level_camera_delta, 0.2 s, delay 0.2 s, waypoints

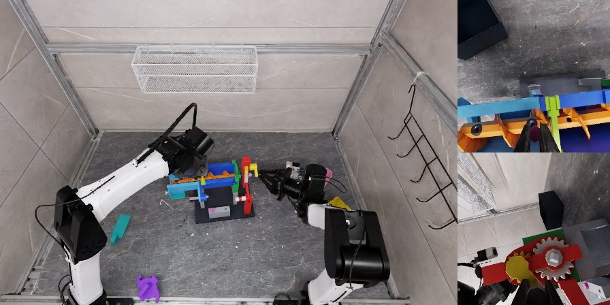R 117 708 498, -80 17 58, 2 97 -25, 16. L -113 684 503, 4 87 48, 100 -6 2, 11. Camera 873, 0 76 65, 100 0 0

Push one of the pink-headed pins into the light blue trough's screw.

R500500500500501499497 L500509503502502500489
